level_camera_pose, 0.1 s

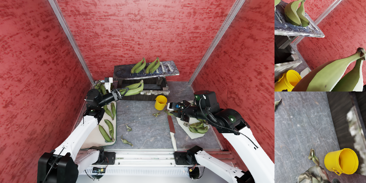R 207 488 263, -56 68 47, 24 -40 88, 26. L -70 449 384, 83 -5 55, 35 -72 -59, 61. Camera 797, 1 77 63, 100 -1 0
R552622316444568547524460588026 L482612346583495555535428441061

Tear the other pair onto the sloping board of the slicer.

R557624322457564563533446577016 L478610355575500566546429447050
